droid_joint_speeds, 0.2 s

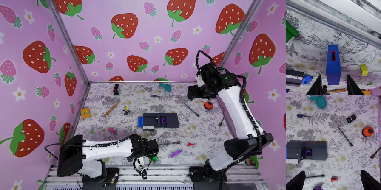R joints 13 93 112 -83 6 11, 349 -245 308, 45 1 -89, 0 -100 -1, 92. L joints -74 81 53 -65 -15 81, 100 114 88, 24 12 -96, -41 91 1, 41. Camera -123 66 883, 64 0 -77, -1 -100 0

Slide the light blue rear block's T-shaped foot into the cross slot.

[0.00, 0.00, 0.00, 0.00, 0.00, 0.00, 0.00, 0.03, 0.02, -0.10, 0.13, 0.00, 0.03, 0.55]
